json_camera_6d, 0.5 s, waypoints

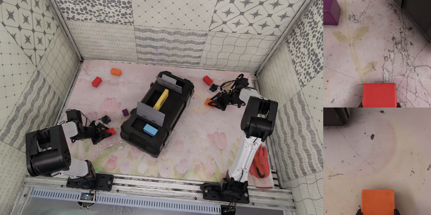R 285 -32 1076, -63 9 77, 47 -75 47, 29. L -275 128 969, 59 9 80, 49 75 -44, 29. Camera 934, 2 -50 -86
{"right": {"position": [0.285, -0.032, 1.076], "rotation": [-0.622, -0.656, -0.428, 0.466, -0.749, 0.471], "gripper": 0.029}, "left": {"position": [-0.275, 0.128, 0.969], "rotation": [0.640, -0.655, -0.401, 0.490, 0.750, -0.445], "gripper": 0.029}}

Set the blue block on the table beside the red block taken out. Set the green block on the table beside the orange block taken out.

{"right": {"position": [0.286, -0.038, 1.065], "rotation": [-0.617, -0.662, -0.425, 0.466, -0.743, 0.480], "gripper": 0.051}, "left": {"position": [-0.274, 0.122, 0.959], "rotation": [0.642, -0.652, -0.403, 0.488, 0.753, -0.441], "gripper": 0.051}}
